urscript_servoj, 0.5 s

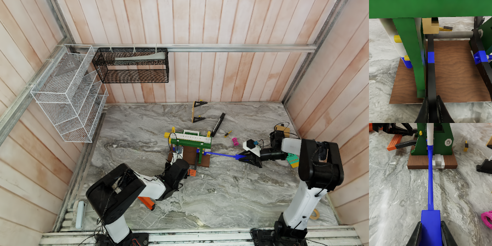R joints -9 111 60 -35 -59 -87, 344 -217 42, 17 85 -51, 98 -19 0, 24. L joints -46 99 33 29 -29 -20, 332 82 39, 83 -16 -53, -19 -98 0, 10. Camera -123 71 887, 63 -2 -78, -2 -100 0
servoj([-0.1654, 1.9417, 1.0424, -0.6139, -1.0298, -1.5145]) # right
rq_move(191) # right
servoj([-0.8018, 1.7208, 0.5673, 0.5030, -0.5129, -0.3551]) # left
rq_move(228) # left

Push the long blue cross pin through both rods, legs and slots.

servoj([-0.0886, 1.9225, 1.0093, -0.4377, -1.0182, -1.3339]) # right
rq_move(255) # right
rq_move(255) # left
